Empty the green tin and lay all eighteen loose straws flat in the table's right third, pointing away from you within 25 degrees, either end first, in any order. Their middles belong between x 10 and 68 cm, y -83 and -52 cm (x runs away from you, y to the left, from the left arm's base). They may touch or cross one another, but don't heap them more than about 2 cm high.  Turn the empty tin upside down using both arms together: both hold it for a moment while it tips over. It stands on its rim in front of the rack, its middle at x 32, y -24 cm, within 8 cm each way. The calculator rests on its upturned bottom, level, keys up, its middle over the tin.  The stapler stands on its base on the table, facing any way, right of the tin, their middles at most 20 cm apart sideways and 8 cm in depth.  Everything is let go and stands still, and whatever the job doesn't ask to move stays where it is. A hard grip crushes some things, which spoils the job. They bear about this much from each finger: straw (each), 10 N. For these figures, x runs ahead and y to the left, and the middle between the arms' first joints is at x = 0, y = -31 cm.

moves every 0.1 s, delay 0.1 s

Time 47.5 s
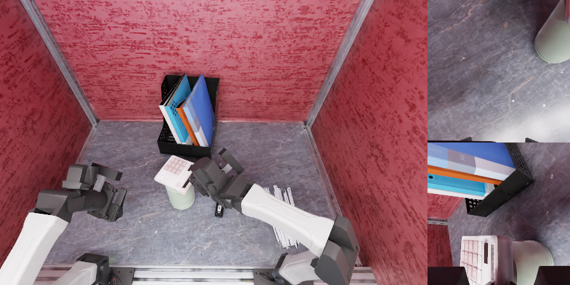C550 R483670350470561573565569468019 L418682326518588545593500464066

R500515499
R500511499
R499509499
R499510499
R500510499
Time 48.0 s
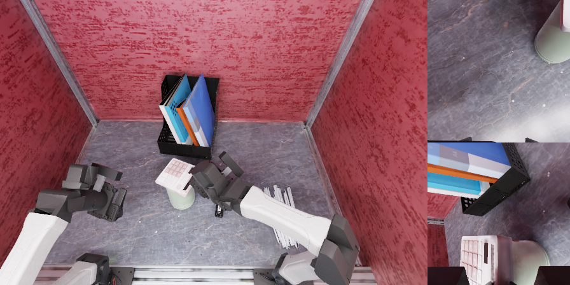C550 R483673350470561573565569468019 L418682326518588545593500464066

R500512499
R501512499
R501512499
R502514498
R500500500500500500490
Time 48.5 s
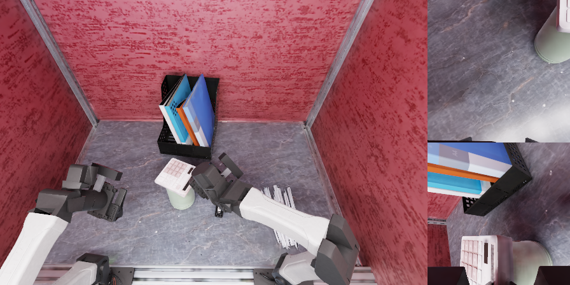C550 R482674350469559574563571469019 L418682326518588545593500464066

R500500500
hold
hold
R501501500500500499531
R501501499499500499531
R503500496499501499529
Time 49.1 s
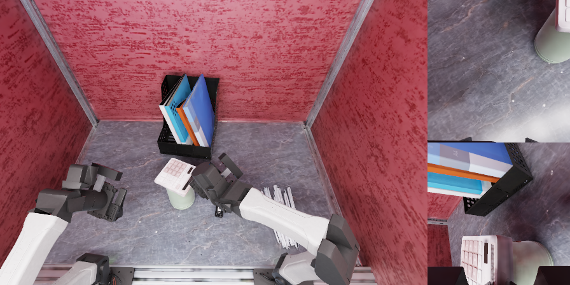C550 R482674351469559575562572469042 L418682326518588545593500464066

R506501493498501498508
R510499487498501497500
R514498483497501495500
R517496477496501494500
R519495473496501493500
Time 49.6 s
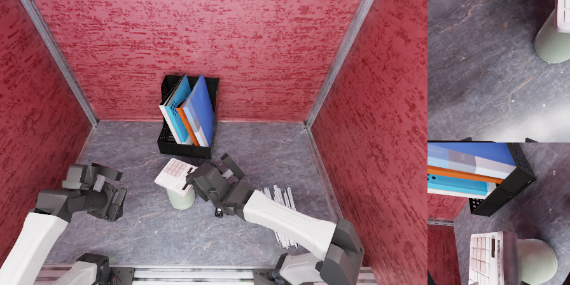C550 R483669347468557576560574470051 L418682326518588545593500464066

R520494471496501493500
R521493470496501493500
R517494474497500494500
R513495478497499495500
R511504487497500494500
